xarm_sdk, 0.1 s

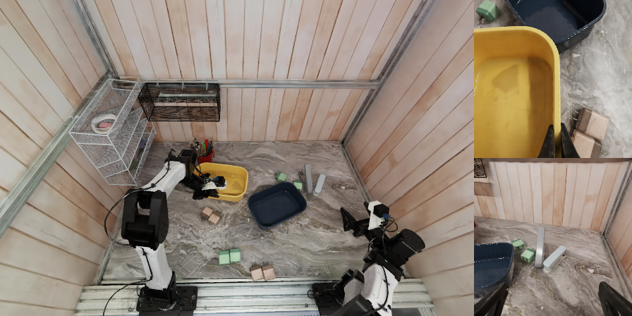R 247 -372 180, 97 20 -12, 21 -98 3, 93. L 348 146 114, -6 -66 -75, -99 16 -7, 6. Camera -83 71 880, 63 -2 -77, -2 -100 0
right.set_servo_cartesian([247.1, -372.2, 180.2, 166.1, -82.9, 25.8])
right.set_gripper_position(850)
left.set_servo_cartesian([347.9, 146.0, 113.9, -174.9, -41.4, -102.5])
left.set_gripper_position(52)

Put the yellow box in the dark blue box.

right.set_servo_cartesian([247.1, -372.1, 180.1, 166.8, -82.9, 25.2])
left.set_servo_cartesian([328.7, 108.6, 164.0, -175.8, -42.6, -94.8])
left.set_gripper_position(0)
